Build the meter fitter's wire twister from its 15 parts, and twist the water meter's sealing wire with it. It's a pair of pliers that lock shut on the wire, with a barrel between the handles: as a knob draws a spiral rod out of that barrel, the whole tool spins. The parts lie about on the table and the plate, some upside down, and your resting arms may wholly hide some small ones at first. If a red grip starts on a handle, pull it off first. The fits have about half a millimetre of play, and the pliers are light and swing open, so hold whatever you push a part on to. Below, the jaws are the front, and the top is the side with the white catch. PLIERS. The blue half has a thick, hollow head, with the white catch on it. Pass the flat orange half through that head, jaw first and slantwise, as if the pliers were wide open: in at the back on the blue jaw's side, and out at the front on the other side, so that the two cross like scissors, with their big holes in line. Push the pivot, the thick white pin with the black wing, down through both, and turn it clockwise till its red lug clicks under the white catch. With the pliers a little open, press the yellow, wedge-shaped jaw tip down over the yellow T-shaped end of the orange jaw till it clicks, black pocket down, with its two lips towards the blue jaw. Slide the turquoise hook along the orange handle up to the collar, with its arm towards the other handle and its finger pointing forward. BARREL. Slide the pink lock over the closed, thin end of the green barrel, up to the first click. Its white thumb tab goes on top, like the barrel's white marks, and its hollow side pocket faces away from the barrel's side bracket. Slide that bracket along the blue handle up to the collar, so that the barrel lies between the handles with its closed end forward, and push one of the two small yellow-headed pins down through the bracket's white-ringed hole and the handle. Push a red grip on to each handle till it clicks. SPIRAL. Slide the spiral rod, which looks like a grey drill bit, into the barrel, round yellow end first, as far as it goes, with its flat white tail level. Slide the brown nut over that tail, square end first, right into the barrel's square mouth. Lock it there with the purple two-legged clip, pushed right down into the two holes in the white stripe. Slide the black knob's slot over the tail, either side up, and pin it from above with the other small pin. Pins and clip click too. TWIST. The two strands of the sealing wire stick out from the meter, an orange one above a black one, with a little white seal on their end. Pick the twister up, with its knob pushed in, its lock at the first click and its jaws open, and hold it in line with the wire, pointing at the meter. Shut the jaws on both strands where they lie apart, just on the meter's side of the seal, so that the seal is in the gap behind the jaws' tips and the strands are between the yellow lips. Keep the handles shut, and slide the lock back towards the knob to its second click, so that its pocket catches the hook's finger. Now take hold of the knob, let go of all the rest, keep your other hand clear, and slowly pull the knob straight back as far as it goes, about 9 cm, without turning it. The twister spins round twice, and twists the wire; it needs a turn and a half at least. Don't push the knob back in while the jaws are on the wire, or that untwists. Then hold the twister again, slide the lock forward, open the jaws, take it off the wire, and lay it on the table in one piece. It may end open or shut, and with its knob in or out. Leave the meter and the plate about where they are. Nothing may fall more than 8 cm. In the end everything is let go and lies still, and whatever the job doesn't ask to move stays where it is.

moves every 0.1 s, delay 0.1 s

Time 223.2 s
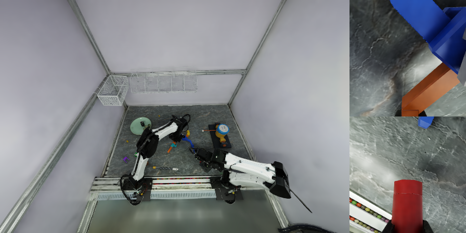C552 R551705301501598520581487557024 L501716350495600497589503454012

R462492514527522507490 L510481491504472495490
R455492513528521512490 L511480492504472495490
R452493510527520516490 L511479492504471495490
R450493508526519519490 L511480492504471495490
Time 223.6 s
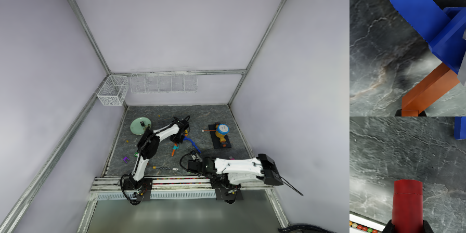C552 R540707299504592540588478542024 L503716347495600496597505478012

R449494505525518522490 L511480492504471495490
R448495503524517524490 L510480491504472495490
R450497501522515525490 L510481492504474494490
R453496500520514525490 L510482493504477494490
